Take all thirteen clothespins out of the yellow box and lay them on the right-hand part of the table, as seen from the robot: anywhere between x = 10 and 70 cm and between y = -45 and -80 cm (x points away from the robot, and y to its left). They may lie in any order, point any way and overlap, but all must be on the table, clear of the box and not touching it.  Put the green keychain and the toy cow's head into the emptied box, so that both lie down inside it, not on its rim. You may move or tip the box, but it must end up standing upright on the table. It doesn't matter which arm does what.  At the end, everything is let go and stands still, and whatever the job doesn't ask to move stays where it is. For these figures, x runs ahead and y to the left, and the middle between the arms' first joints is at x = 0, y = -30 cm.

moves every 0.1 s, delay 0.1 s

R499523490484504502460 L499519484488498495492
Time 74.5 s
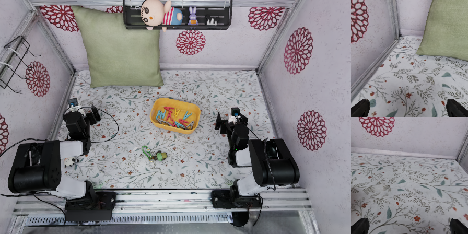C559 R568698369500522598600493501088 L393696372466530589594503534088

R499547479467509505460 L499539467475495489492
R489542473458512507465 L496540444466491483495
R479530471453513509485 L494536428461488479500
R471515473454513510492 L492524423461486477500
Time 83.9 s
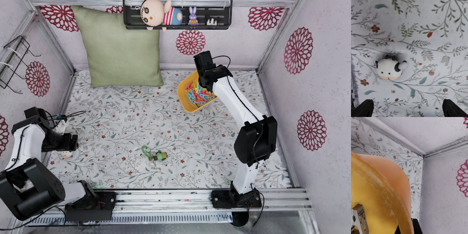C559 R556663397548557567570429510004 L385702324498599513600503500080

R525456530519487470498 L488507499497564499500
R521458527519487471498 L489507498496563498500
R518458522520488472498 L490507498496557497500
R515456517521488472498 L491508498496552497500
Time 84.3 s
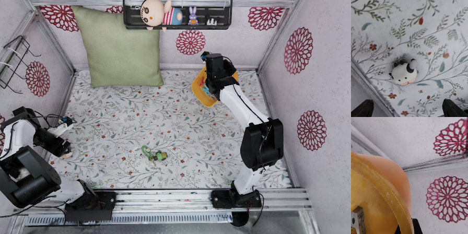C559 R564658405551535579546412510004 L378703325502600509584503446080

R509457512522487473498 L495508498497536496500
R504457508523486473498 L498507499497523496500
R499461504523485473498 L502506498497513496500
R497464500524485473498 L505506498498508496500
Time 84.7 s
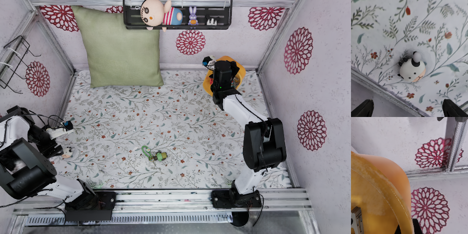C559 R569656409548513587520402504004 L374704326504600506562502422080

R495471498523485473498 L506506496498505495500
R493478498522484472498 L506506496497504495500
R492487499520484472498 L507506496497503495500
R491497500518485471498 L507506497497502495500
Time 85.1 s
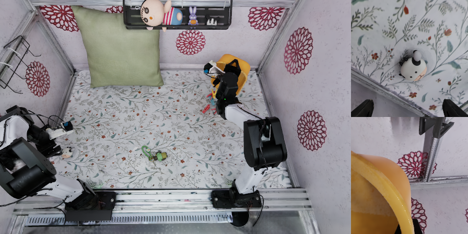C559 R570653408537489592498401490004 L373703326505600506559502419080

R493504499515486472498 L506506497498502496500
R495505498513488474498 L505504498499501497500
R497499496513492481498 L504502499
R497494495514495487498 L503502499
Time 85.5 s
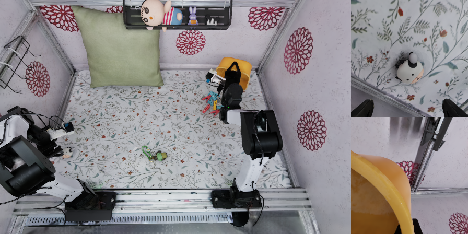C559 R571658410523475594478405480004 L374705325508600504558499418080

R495491495513496490498 L502502499
R495492496512497492498 L501502499
R498497501506499494498 L501501499
R502502505501500497498
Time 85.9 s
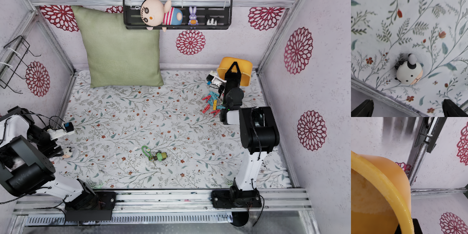C559 R571657410519466592472408472004 L375705325508600504558499418080

R502487504496503503498
R502473501492506509498
R498464494487510518498
R493453486486512525498
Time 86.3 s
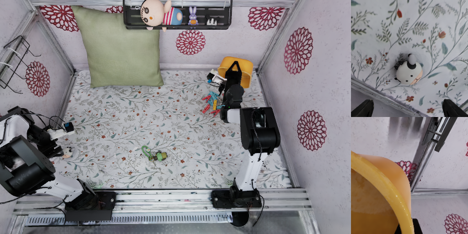C559 R572656412525474593475405480004 L375705325508600504558499418080

R483464477483514530498
R479488473477516533498
R475516467472517535498
R472534463469518535498
